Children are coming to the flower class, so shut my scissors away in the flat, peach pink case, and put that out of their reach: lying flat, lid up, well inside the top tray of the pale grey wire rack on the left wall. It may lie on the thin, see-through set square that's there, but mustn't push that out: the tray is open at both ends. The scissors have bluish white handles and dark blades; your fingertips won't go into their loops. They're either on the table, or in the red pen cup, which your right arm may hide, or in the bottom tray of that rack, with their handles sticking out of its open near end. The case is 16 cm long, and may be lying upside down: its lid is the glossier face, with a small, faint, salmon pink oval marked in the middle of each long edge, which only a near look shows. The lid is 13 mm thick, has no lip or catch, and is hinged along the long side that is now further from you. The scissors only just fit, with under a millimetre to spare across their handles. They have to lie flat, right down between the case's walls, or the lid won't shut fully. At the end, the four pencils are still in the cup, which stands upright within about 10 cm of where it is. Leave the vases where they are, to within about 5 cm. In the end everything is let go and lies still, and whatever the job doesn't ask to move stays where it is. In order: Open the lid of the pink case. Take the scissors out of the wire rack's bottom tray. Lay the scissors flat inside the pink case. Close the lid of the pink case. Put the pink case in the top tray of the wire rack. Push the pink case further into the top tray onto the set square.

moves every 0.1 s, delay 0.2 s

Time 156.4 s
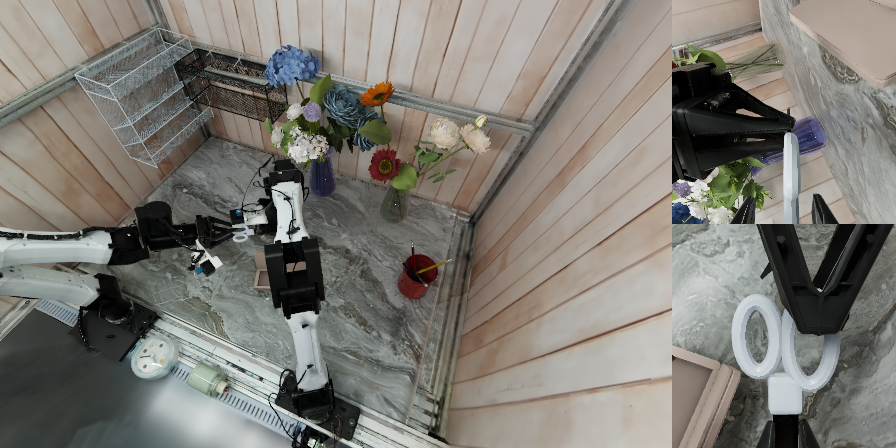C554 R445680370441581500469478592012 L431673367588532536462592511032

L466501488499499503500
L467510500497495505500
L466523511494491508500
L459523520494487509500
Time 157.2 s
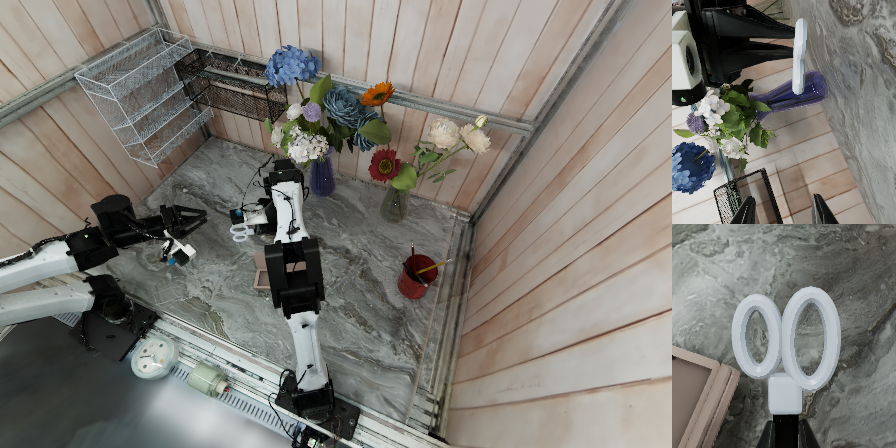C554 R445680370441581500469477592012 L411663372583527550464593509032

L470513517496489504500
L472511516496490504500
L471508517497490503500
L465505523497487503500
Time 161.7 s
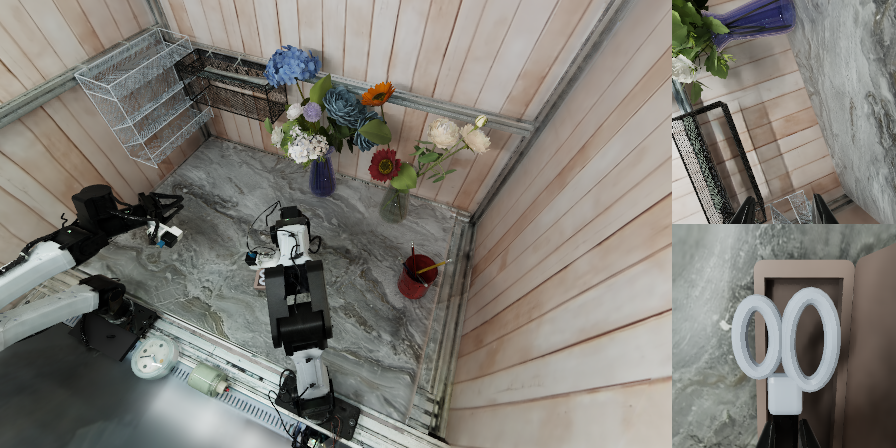C554 R464703345473596497503503600012 L391665386565533569460591495032

R505508502
R505508502
R504507502
R503504501
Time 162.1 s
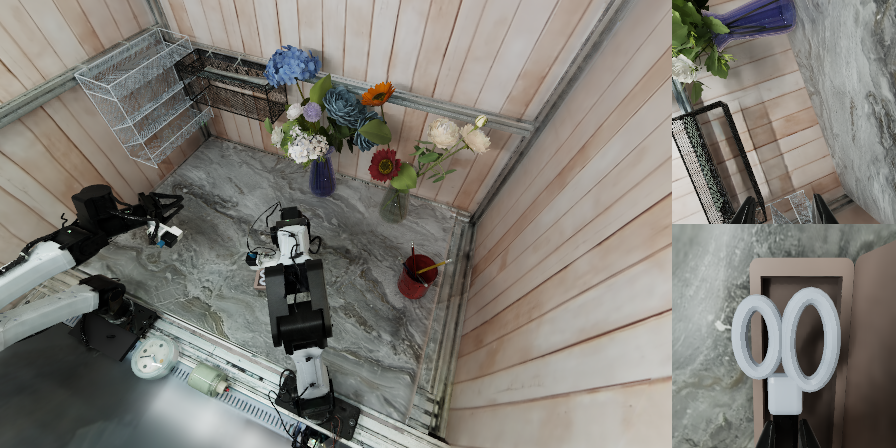C554 R464704345474596498503503600012 L391665386565532569460592495032

hold
hold
hold
hold
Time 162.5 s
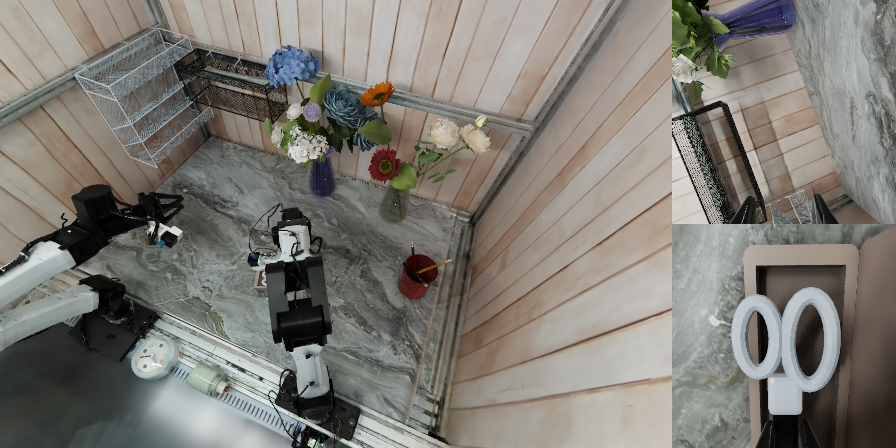C554 R465706346475597497504504600012 L391665386565532569460592495032

R498500503506499497490
R496502506512499494490
R495503508516499493490
R493498511519498493490
R495492515516499496490
R497496513511501497490
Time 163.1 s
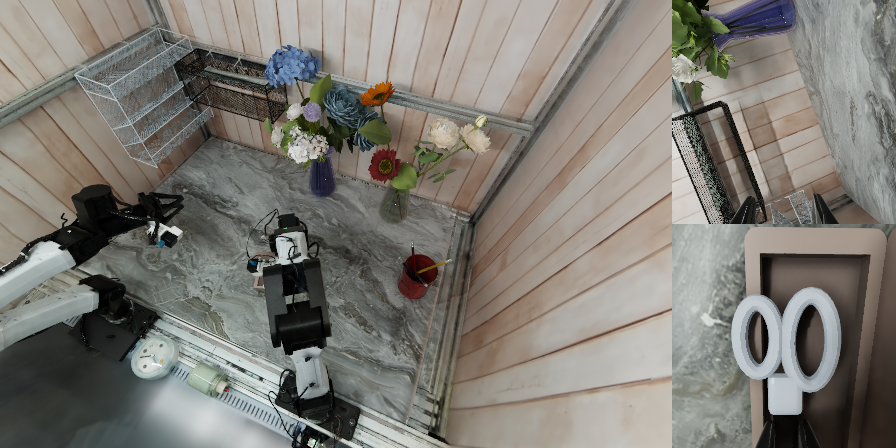C554 R465709345480598502502498600012 L391665386565532569460592495032

R499500511507501498490
R499504507505501499490
R499504505504501499490
R499503504504501498490
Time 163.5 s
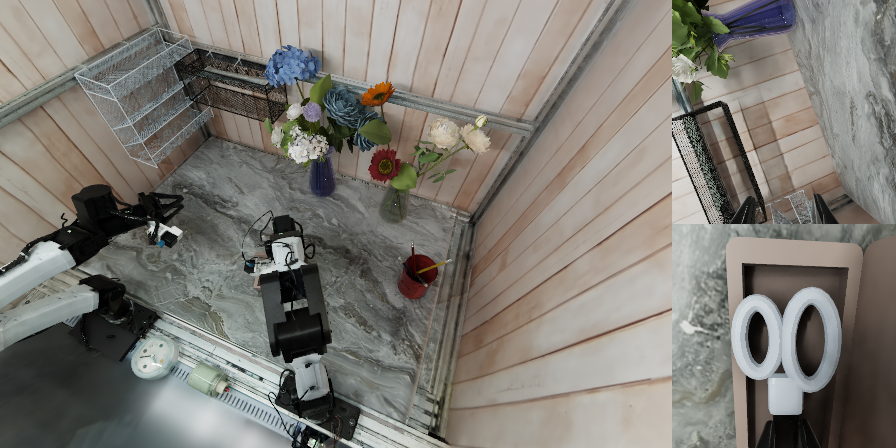C554 R464709347482598510501490599012 L391665386565532569460592495032

R500503503503501498490
R500503503503501498490
R500503503503501498490
R500503503503501498490
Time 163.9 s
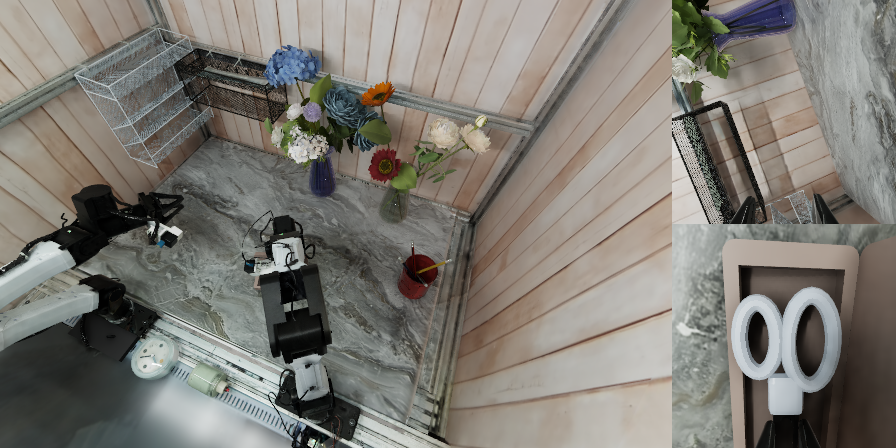C554 R464709347482598511501489599012 L391665386565532569460592495032

R500503503503501498490
R500503503503501498490
R500503503503501498490
R498503503504500497490
R496503502505500496490
R495503501504500496490
R495504500501501496490
R496502499497501499490
R497503499494501502490
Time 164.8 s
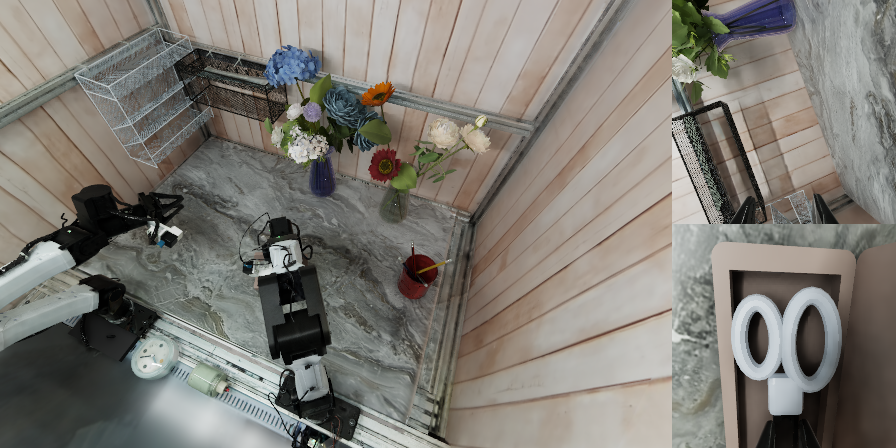C554 R463710348484598514500486599012 L391665386565532569460592495032

R496503500491501504490
R496503499489501507490
R496505498488501508490
R496505497488500508490
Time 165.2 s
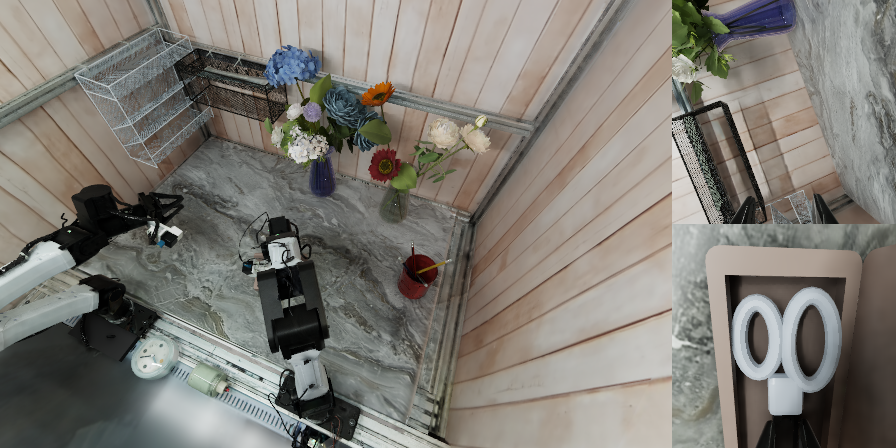C554 R462711347485598510500489599012 L391665386565532569460592495032

R496504496491499506490
R496503494493499505490
R497502493495499503490
R497502493496499503490
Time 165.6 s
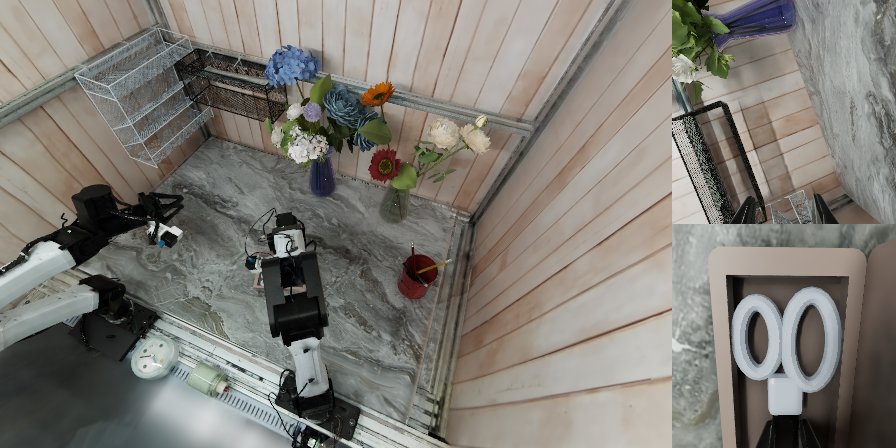C554 R462712348478597500503500600012 L391665386565532569460592495032

R497502493496499502490
R497502493496499502490
R497502493496498502490
R497502493496498502490
R497502493496499502490
R497502493496499501490
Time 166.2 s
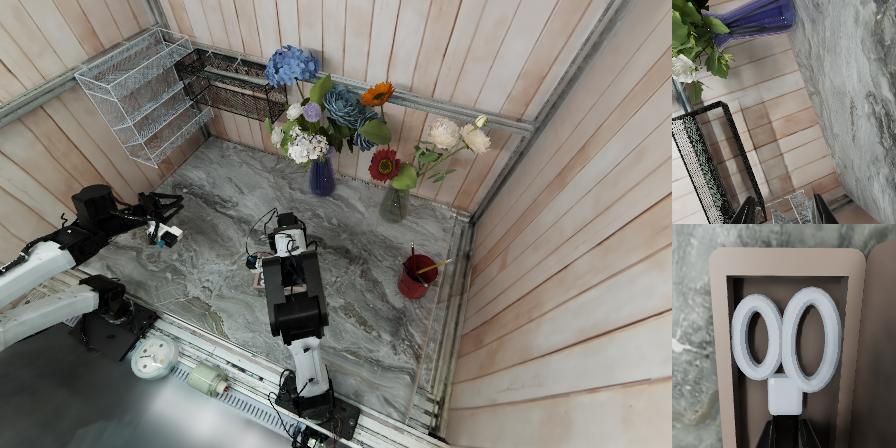C554 R462712348477597500503501600012 L391665386565532569460592495032

R498502494497499501490
R499502494497499501490
R499502494
R499502495
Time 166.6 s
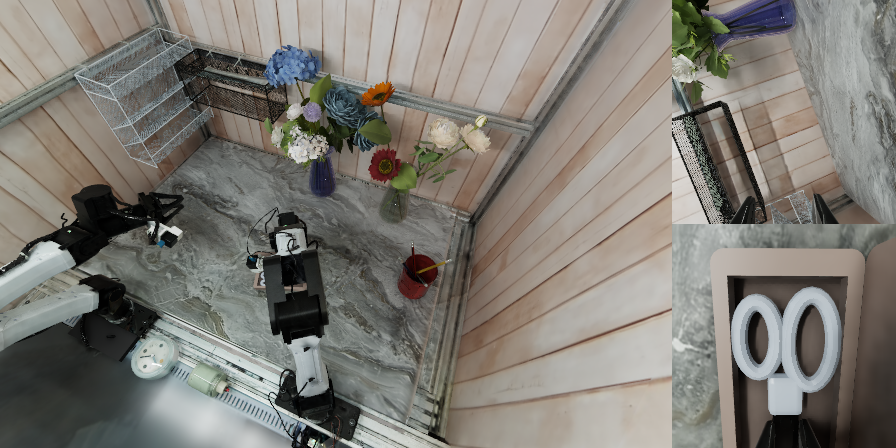C554 R462712348476597499503502600012 L391665386565532569460592495032

R500502495
R500502496
R500502496
R500502497
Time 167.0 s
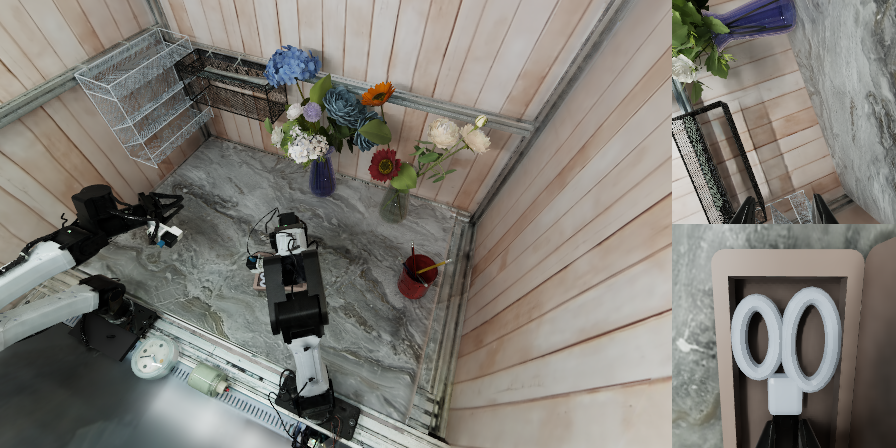C554 R462712347475597498502503600012 L391665386565532569460592495032

R501502497
R501501500500501499514
R501499503501501499514
R501491503501501499512
R501483508504501498500
